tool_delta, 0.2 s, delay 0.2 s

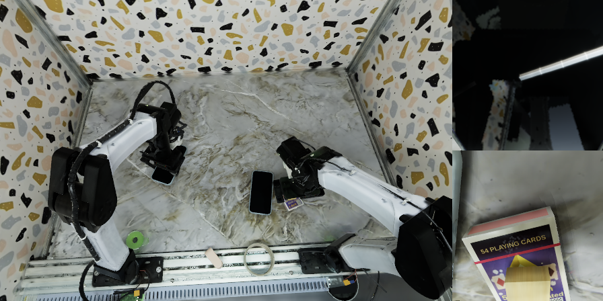R 207 730 209, 2 100 -3, 99 -2 15, 92. L -210 717 294, -8 98 -20, 93 0 -36, 74. Camera 775, -1 89 45, 100 1 0

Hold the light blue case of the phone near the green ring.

R512479454504515494501 L520541480489494467460
